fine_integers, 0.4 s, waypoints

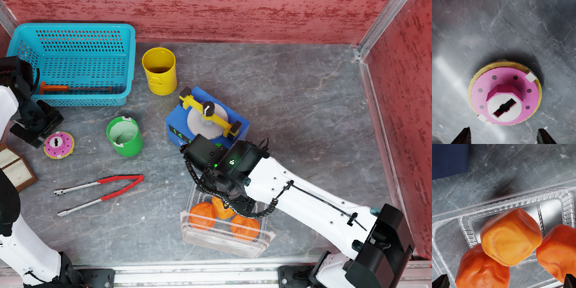R 195 -68 119, 5 -2 -100, -45 -89 -1, 80. L 366 394 77, 4 6 -100, 85 -53 0, 47. Camera 13 2 851, 39 -6 -92, -2 -100 6
19459,-6830,11882,30473,-7328,791,8012,36593,39401,7720,-27101,-15102,-1008,4688

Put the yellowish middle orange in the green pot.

19726,-6784,7096,30729,-7542,867,8179,36769,39303,3887,-27215,-15055,-1209,4804
